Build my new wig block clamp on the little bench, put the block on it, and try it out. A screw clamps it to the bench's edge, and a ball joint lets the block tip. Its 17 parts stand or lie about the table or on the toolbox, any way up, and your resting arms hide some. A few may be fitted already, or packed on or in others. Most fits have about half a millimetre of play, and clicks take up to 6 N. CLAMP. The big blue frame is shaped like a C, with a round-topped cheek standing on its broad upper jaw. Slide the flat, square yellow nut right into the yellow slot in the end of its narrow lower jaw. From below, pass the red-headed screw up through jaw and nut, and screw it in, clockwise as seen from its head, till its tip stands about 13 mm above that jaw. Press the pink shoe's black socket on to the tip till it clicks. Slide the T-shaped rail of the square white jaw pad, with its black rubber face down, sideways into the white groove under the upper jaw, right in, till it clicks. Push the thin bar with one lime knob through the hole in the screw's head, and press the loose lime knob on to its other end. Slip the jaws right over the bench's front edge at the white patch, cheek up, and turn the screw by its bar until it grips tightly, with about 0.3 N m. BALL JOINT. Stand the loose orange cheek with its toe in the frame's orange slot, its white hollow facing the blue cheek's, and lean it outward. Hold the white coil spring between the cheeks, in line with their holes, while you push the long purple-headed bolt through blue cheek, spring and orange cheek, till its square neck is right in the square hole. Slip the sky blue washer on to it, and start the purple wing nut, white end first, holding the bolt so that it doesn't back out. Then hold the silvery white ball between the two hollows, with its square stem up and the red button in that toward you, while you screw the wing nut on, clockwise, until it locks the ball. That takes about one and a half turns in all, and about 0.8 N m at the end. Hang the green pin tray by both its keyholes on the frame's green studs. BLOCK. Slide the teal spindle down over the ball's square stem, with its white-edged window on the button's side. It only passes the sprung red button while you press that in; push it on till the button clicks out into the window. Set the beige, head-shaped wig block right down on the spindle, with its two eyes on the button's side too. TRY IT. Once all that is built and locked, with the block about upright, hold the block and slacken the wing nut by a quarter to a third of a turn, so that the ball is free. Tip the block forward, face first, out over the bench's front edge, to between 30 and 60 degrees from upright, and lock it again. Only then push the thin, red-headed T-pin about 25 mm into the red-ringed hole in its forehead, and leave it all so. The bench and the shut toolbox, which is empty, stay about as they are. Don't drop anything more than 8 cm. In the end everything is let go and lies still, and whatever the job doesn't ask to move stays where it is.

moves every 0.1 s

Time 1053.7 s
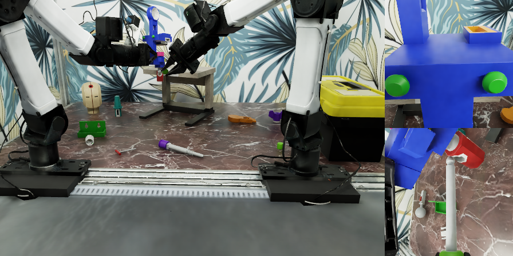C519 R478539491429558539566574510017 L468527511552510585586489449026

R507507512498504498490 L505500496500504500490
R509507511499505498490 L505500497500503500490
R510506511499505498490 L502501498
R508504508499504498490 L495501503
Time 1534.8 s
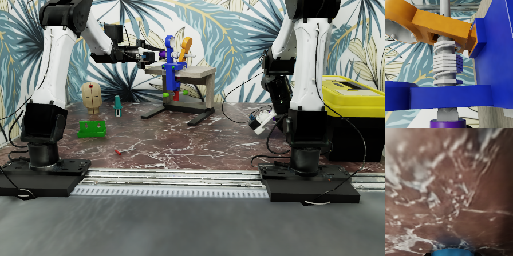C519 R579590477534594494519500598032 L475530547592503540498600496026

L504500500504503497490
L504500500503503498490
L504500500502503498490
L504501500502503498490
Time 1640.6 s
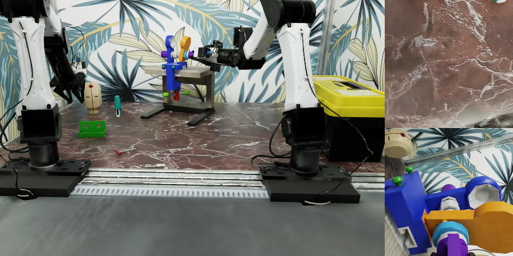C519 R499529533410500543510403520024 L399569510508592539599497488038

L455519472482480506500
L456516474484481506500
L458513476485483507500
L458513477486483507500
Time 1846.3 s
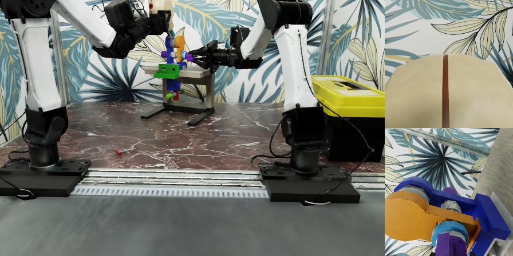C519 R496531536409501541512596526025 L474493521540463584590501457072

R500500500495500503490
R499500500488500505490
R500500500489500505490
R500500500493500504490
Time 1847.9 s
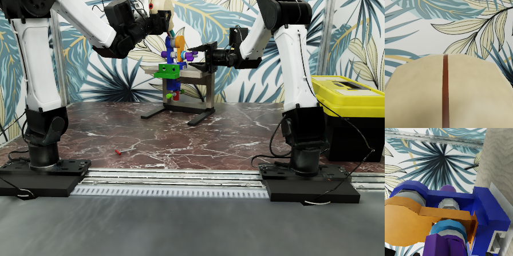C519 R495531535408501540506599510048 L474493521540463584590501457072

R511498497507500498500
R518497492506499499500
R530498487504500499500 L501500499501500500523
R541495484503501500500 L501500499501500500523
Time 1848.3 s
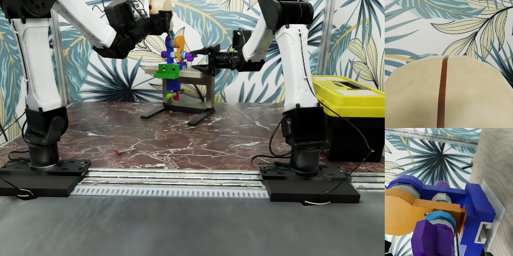C519 R500534533408502540507599513048 L474494521540463584590501457086

R537491485503501500500 L500499499501500500515
R524488489 L499495497
R509483491505499501500 L498494497
R502481491505498501500 L494495491503500498500
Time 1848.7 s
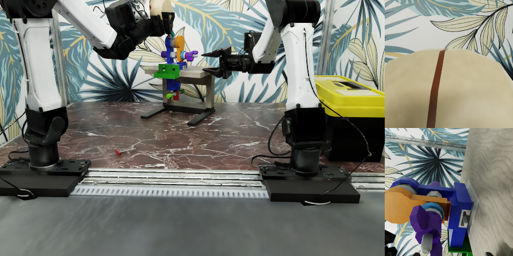C519 R508536533409503542508599511048 L474494521540464584590501457094

R501481491505498501500 L491497484503499498500
R501481492505499501500 L486504475
R501481493505499501500 L484509469
R501483494505499501500 L483508469
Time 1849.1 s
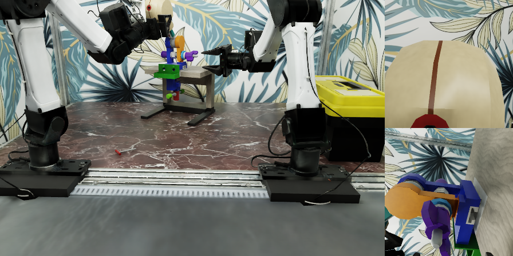C519 R508532531409501541508599514048 L472496515541462583590501456094

R501490496 L487503479
R501498499 L489504483
R500503500 L490506485500499500500
R500504501 L490509484
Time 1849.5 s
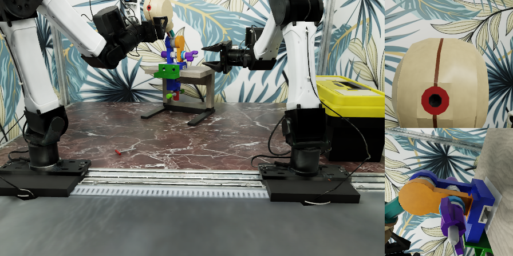C519 R508530530409499540507598517048 L469498510541461583590500456094

R500503501 L491506486
R501503501 L492505487
R501503501 L493506489
R500503501 L493507489
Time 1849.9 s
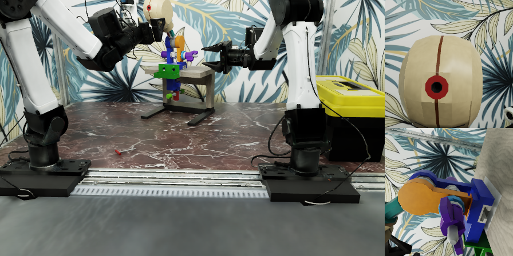C519 R508530530409499540507598517048 L468499507541461583590500456094

R500503501 L493506489
R500503501 L493506490
R500502501 L494504493
R500502501 L495503495
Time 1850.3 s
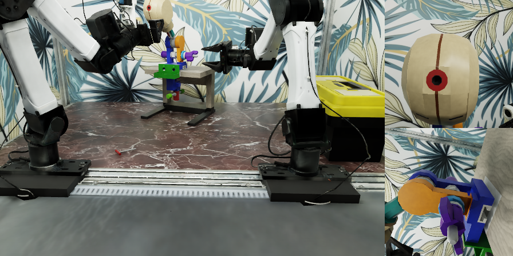C519 R508530530409499540507598517048 L467500505541461583590500456094

R500502501 L496503496
R500502501 L496503496
R500502501 L496503496
R500502501 L496502497
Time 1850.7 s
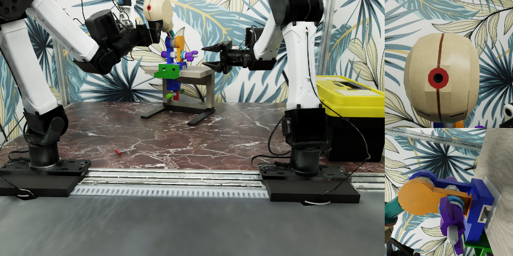C519 R508530530409499540507598517048 L466500504540461583590500456094

R500502501 L498502499
R500502501 L499502500
R500502501
R500502501
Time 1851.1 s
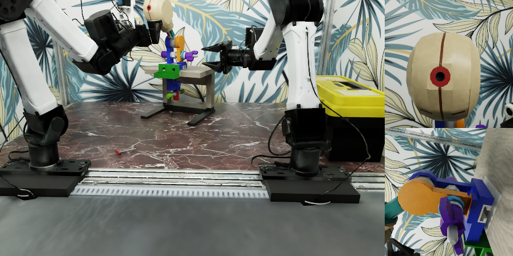C519 R508530530409500540507598517048 L466500504540461583590500457094

hold
hold
L506515503493501506460
L512530505488503511460
L512531505487503511478
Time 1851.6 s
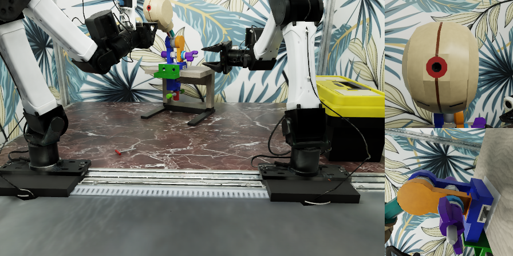C519 R508530530409500540507598516048 L467503504541467585590502457054

L514539505484504514500
L516545503482504516500
L514536502486504513500
L514539499485505514500
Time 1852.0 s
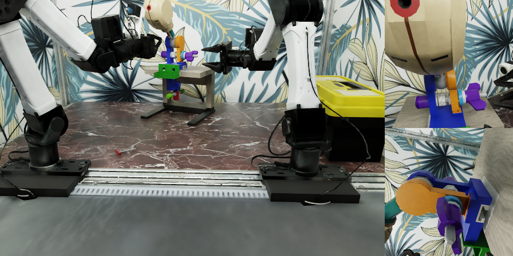C519 R508531530409500540507598516048 L470513505546483587589506455053

L512541498484505514500
L512546494482506516500
L511548491480507517500
L509549488480507517500
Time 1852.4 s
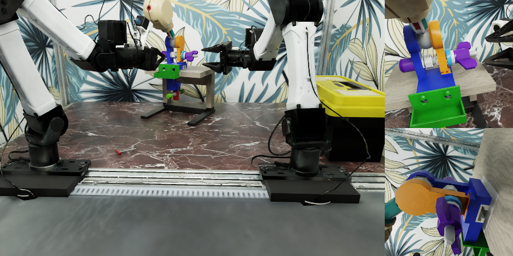C519 R508531530409500540507598516048 L472528504550508586586511450053

L507548486479507517500
L505546483480507517500
L502544481480507516500
L500540478480507516500
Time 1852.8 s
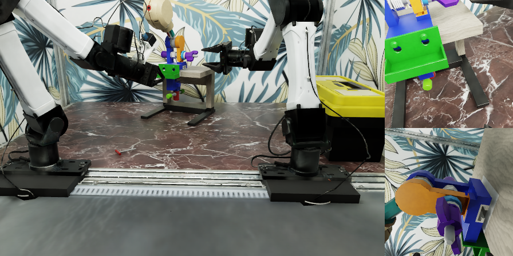C519 R508531530409500540507598516048 L472545498550535579581515443053

L498538476480507515500
L499523483486505510500
L497523481486505510500
L495524478485505511500
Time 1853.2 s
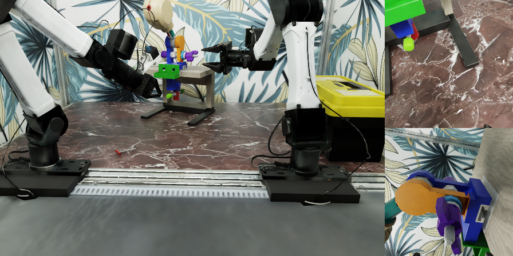C519 R508531530409500540507598516048 L470555493548552571577515438053

L497516482488505508500
L495517479487505509500
L492519476485505511500
L495513480488504508500
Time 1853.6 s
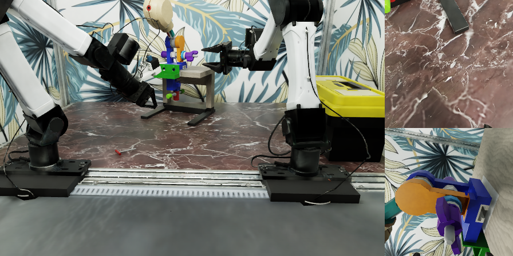C519 R508531530409500540507598516048 L467564485543568560572515432053

L491515476486504509500
L488517472485505511500
L491512477487504508500
L488512473486504509500
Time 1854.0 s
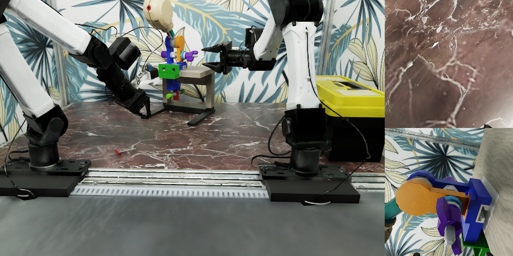C519 R508531530409500540507598516048 L463570478536579549569513428053

L485513470484504511500
L488508474487504509500
L485509471485504510500
L482509467484504511500
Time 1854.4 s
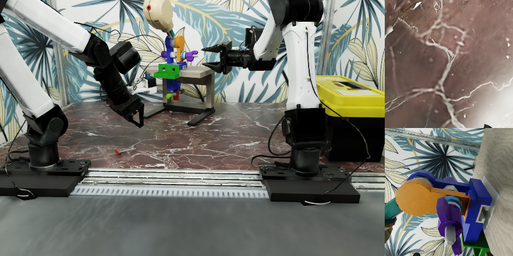C519 R508531530409500540507598516048 L458575470529588537565511425053

L485506471486503509500
L482505468485503510500
L479505465483503511500
L482503470485503509500
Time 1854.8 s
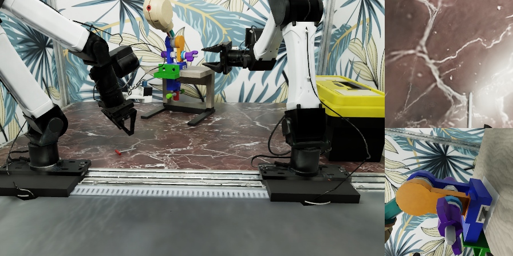C519 R508531530409500540507598516048 L452578461520595524562507422053

L480502467484503510500
L478500464484503510500
R508492497504507498500 L484498472487502508500
R517485495509514496500 L490496481491501505500
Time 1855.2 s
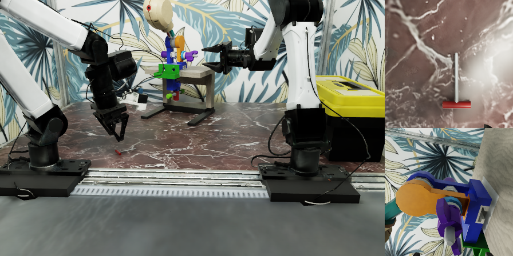C519 R508531531409500542508598516048 L447579453512598513560504420053

R524479490514518494500 L495496490494501503500
R527469485518520492500 L498495494496500501500
R530466484521521491500 L500495495496500500500
R532470484520521491500 L501494496497500500500
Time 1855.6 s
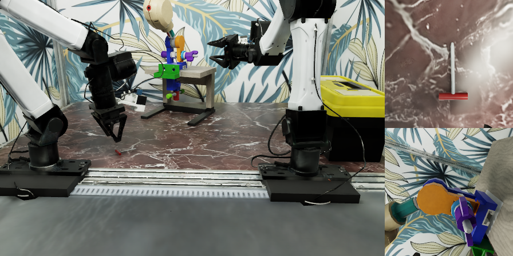C519 R515524526418499557518594528048 L446579452511599511559502419053

R534478483518522490482 L501495497
R534482483517522489482 L499498497
R524483482518519488491 L499500498
R513483481520516487500
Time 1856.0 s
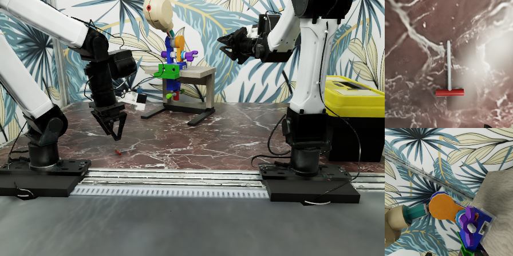C519 R523518522429495570532587538031 L446578451511599509559501419053

R493485482521511486500
R478487481522507485500
R467484479524504484500
R468481478525504484500
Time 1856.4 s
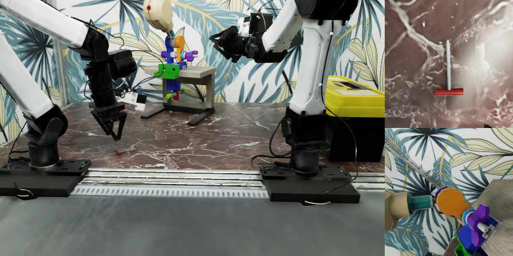C519 R516516518431494572544576549031 L446578451511599509559501419053

R470478476527505484500
R472477474528505485500
R473478472528506485500
R474478471527506486500
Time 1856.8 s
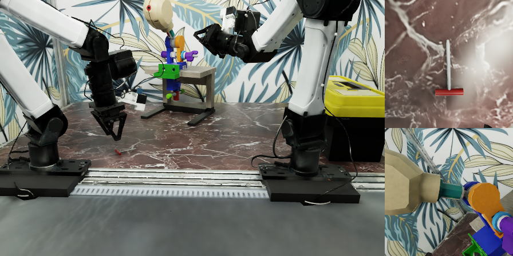C519 R502512510428488569554552566031 L446578451511599509559501419053

R475477469527507487500
R477476468527507487500
R489481477521507491500
R492483477520507492500
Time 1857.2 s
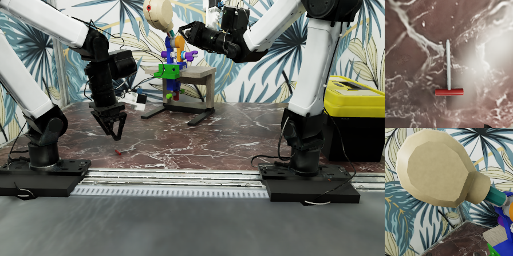C519 R492507502427482566560530574031 L446578451511599509559501419053

R493485477518506493500
R489485474518505493500
R495486479514504495500
R500487483513505496500
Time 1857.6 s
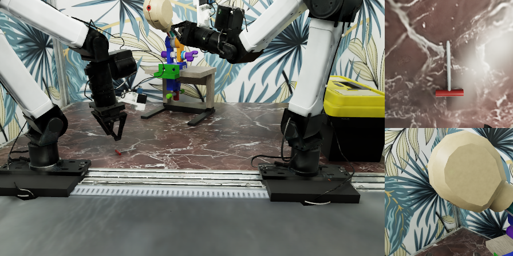C519 R486505496427479565563516576031 L446578451511599509559501419053

R502488484511504497500
R499489482511503498500
R499490483510502498500
R501490485509503499500
